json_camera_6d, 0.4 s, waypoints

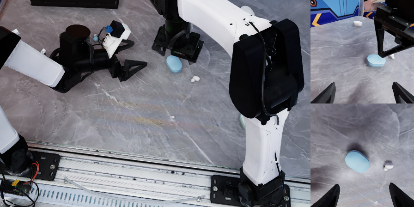R 64 -135 737, 8 33 94, 93 33 -19, 78. L -57 -146 762, 87 -22 44, 43 76 -48, 87. Camera 701, 0 -42 -91
{"right": {"position": [0.064, -0.135, 0.737], "rotation": [0.371, -0.884, 0.284, 0.925, 0.327, -0.192], "gripper": 0.078}, "left": {"position": [-0.057, -0.146, 0.762], "rotation": [0.224, -0.609, -0.760, 0.434, 0.761, -0.482], "gripper": 0.087}}

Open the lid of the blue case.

{"right": {"position": [0.054, -0.139, 0.770], "rotation": [0.844, -0.490, 0.217, 0.536, 0.770, -0.346], "gripper": 0.077}, "left": {"position": [-0.034, -0.131, 0.740], "rotation": [0.153, -0.366, -0.918, 0.214, 0.919, -0.331], "gripper": 0.088}}
